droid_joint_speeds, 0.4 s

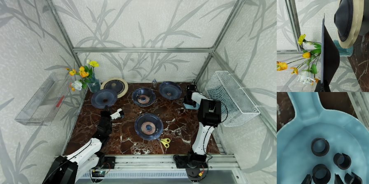R joints -8 123 87 -32 19 12, 466 -429 25, 30 -37 -88, -44 -87 22, 34. L joints -22 56 13 39 -36 88, 316 272 195, 98 20 -6, -6 0 -100, 2. Camera -116 47 890, 64 0 -77, 0 -100 0

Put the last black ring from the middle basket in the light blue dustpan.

[0.19, -0.57, -0.46, -0.20, -0.30, -0.29, 0.65, 0.00, 0.00, 0.00, 0.00, 0.00, 0.00, 1.00]
